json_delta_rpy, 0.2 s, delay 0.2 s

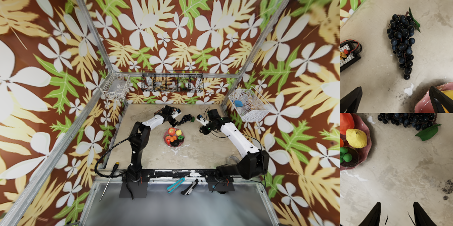R 306 -207 163, 32 22 -92, 63 -78 2, 49. L 452 9 97, 40 -53 -74, -85 -51 -10, 95. Camera -114 60 885, 63 0 -77, 0 -100 0

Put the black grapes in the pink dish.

{"right": {"position": {"x": 0.3, "y": 0.5, "z": -0.4}, "rotation": {"roll": 0.0, "pitch": -0.1, "yaw": 0.1}}, "left": {"position": {"x": 5.5, "y": -8.5, "z": -2.2}, "rotation": {"roll": -0.4, "pitch": -0.5, "yaw": -1.2}}}
